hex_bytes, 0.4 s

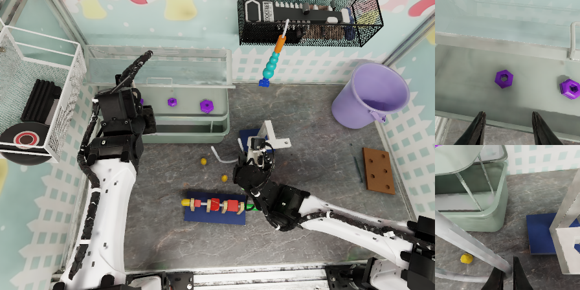R 121 630 243, -19 49 85, 98 15 14, 9. L -189 534 327, -13 65 75, 98 0 17, 48. Camera 750, 6 91 40, 100 -7 0

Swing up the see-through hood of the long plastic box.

800800800800800800FFF7C97ED8C682A7787F47F0
